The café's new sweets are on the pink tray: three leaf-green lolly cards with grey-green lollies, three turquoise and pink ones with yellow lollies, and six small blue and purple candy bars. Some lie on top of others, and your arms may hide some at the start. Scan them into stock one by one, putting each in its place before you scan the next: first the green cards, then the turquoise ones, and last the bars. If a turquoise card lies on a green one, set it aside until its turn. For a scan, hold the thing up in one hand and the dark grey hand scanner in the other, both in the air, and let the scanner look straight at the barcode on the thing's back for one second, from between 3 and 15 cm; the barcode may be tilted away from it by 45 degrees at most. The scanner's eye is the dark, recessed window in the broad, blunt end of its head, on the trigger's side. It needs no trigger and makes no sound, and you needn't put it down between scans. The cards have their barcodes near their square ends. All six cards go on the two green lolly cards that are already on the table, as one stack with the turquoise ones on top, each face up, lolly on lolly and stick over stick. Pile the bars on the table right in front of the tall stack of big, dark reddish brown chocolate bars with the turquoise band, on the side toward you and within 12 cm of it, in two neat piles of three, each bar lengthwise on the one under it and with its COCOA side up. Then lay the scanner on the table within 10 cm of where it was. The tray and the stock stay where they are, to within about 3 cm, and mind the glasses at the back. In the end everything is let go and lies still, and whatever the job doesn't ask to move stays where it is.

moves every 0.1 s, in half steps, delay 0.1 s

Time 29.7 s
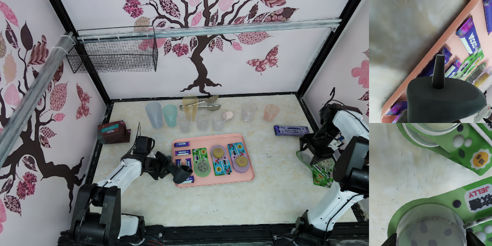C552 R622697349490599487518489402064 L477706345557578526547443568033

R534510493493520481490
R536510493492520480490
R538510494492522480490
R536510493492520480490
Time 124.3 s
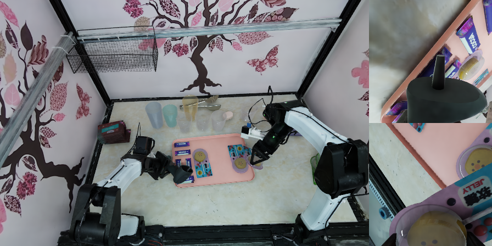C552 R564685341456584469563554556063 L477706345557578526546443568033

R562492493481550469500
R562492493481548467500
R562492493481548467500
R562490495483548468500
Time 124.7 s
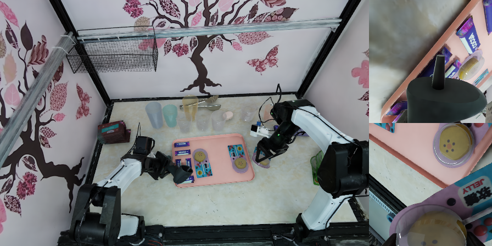C552 R571686342460587470581549533063 L477706345557578526546443568033

R563490497483550468500
R563490497483550468500
R562490495481550469500
R562492495481550467500
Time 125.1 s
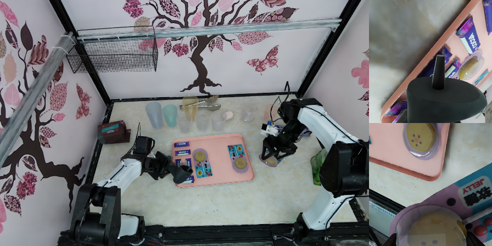C552 R579685343464589472591540509063 L477706345557578526546443568033

R562494495481550469500
R562496495481550469500
R562498495482552471500
R561500496484552470500
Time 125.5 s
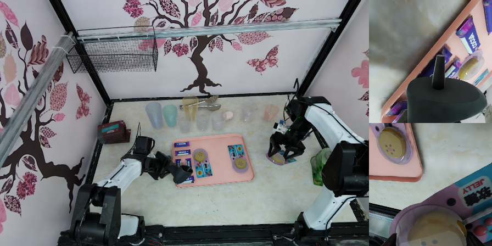C552 R586685344468591474595529484063 L477706345557578526546443568033

R561502496485554472500
R561502498487554471500
R562500499487554471500
R563500501488554470500
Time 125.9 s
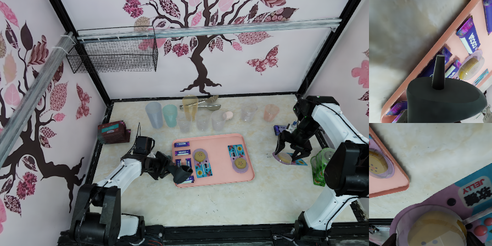C552 R594685345472593476589517459063 L477706345557578526546443568033

R563500501489554472500
R565502501489554472500
R565502501488554470500
R563502503488554470500
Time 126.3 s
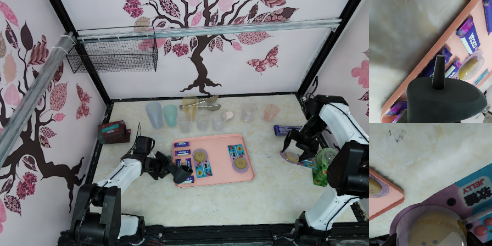C552 R601685345475595478577505436063 L477706345557578526546443568033

R563504503488554470500
R563504503488556470500
R565504502488556470500
R565502502488556470500
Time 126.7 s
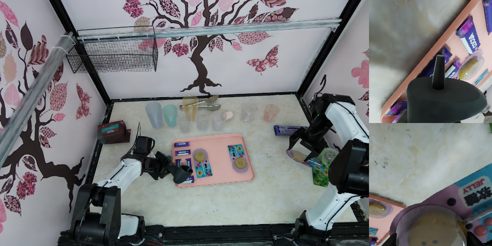C552 R609685347480596480555494417063 L477706345557578526546443568033

R567502502490556469500
R566502500490556469500
R566502500491556471500
R567502502494556472500
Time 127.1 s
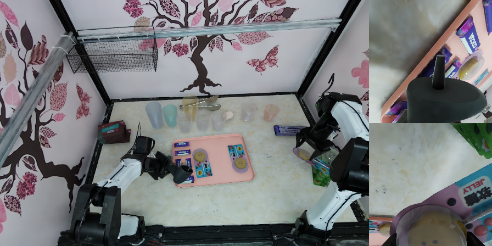C552 R615685348484597480534487407063 L477706345557578526546443568033

R567502502496558474500
R566502500498558473500
R567502502498558473500
R568502504498558473500
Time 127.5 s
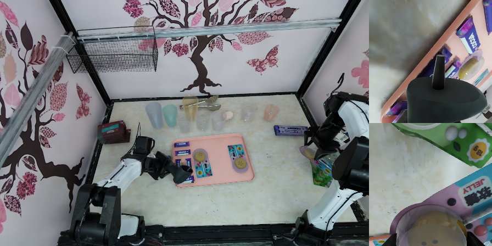C552 R622685349487598483506484402063 L477706345557578526546443568033

R566502504498554473500
R561502502499548475500
R554500500499542477500
R544500498499530481500
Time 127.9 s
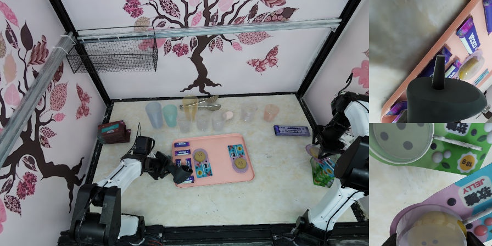C552 R628686350490598486482484403063 L477706345557578526546443568033

R542500499497526482500
R540500497497524482500
R542500499497526482500
R543500496497526482500
